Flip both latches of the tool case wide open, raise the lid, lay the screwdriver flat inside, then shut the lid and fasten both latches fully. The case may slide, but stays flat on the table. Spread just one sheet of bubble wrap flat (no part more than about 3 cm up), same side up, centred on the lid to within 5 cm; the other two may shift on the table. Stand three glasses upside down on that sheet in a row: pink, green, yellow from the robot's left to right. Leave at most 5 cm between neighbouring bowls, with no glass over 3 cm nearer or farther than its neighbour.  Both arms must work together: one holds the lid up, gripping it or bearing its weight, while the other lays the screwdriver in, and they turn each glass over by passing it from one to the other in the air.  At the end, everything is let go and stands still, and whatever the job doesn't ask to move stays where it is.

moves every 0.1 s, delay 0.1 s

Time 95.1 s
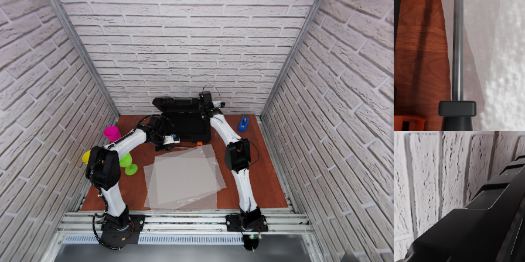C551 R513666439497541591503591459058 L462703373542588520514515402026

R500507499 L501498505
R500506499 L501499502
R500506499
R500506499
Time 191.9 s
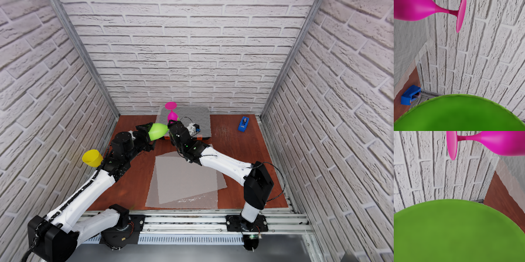C551 R469652374457528586507596473060 L449652366539521590491404527081

R500492505
R501493505
R501495503
R500497502
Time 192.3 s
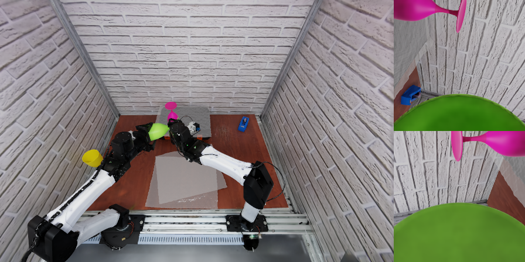C551 R469650375457526587506596474060 L449652366539521590491404527081

hold
R499500500500500500460
R500501499500500499460
R500501500500500499460
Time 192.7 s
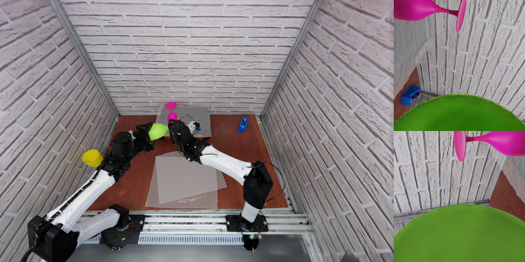C551 R469650375457526586506596474032 L449652366538521590490404526081

R500498500500500501478 L501502499
R501496500501500501488 L501503499
R501496500501500501488 L500503499
R501496500501500501488 L500503499
R501496500 L501503499
R501496500 L501503499
R501496500 L500503499
R501496500 L500503499
R501496500 L500503499
R501496500 L500503499
R500496500 L500503499
R501496500 L501503499
R501496500 L501503499
R501496500 L500503500
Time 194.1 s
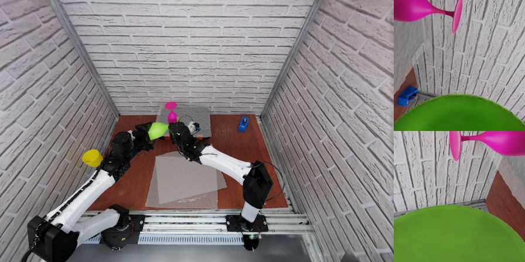C551 R469651375457527586507596473013 L449651366538520590490404526081

R501496500 L500503500
R501496500 L501503500
R501497500 L501503499
R501497500 L500503500
R501497500 L500503500
R501497500 L501503500
R501497500 L501503499
R501497500 L500503500
R501497500 L500503500
R501497500 L501503500
R501497500 L501503500
R501497500 L500503500
R501497500 L500503500
R501497500 L500502500
R501497500 L500502500
R501497500 L500502500499500501514
R501497500 L501502500499500501514
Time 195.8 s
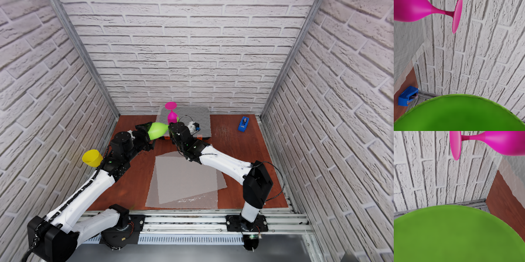C551 R469651375457527586507596474013 L449652366538521590490404526083

R500497499 L499499501500499500509
R499499499 L498495502
R499499499499501503490 L487495506501495498500
R499498499 L477495509501491498500
L461496512502487500500
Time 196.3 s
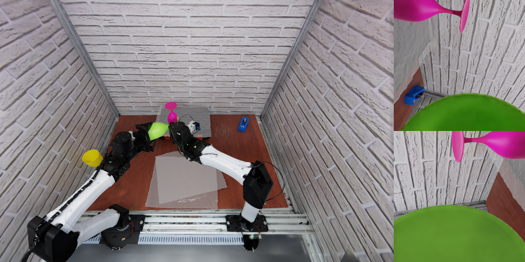C551 R469651375457526586508596475013 L449653365539523589492404528094

R500499499499500501490 L448496515502483502500
R502498500501499497490 L437498509502482512500
R504498501502497492490 L434498500501484522500
R509492505507494481490 L430497484499488536500
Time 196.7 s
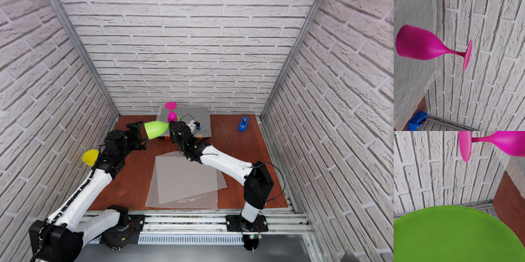C551 R470647375456523587504597476013 L433657369524529593495405531094

R513491511512491470490 L427492473498491546500
R516490519517488459490 L427491463495495552500
R517492522520486452490 L428494459491497554500
R513501527521485447490 L433502455484500554500
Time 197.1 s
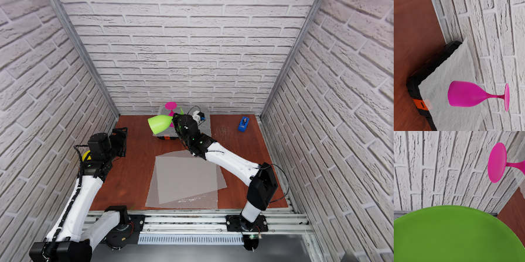C551 R476637380458516589521598493013 L409661360500543590530414541094

R508510530522484445490 L437508454479502553500
R502521536522485444490 L441512455475505550500
R497532543522485444490 L442515456473507548500
R492547552521487444490 L447516464474508541500
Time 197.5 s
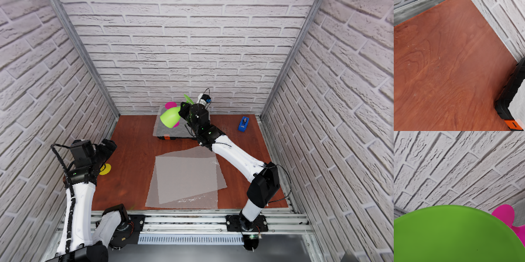C551 R485628390458508590558579520013 L389668344476559577564450558094

R490557556520487445490 L451515471476509536500
R489562558519489449490 L459515482481508528500
R488563557518489454490 L464516488484506522500
R487562552515490461490 L474510495491503516500
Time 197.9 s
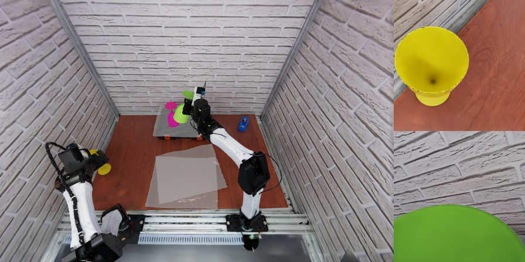C551 R487637408458507590584541536013 L376676334463569562578486561094

R486561547512491468490 L479501499497500512500
R485559539508492475490 L484492502502499510500
R485558533506493480490 L485486504505497508500
R485556527503494484490 L486486505506496507500
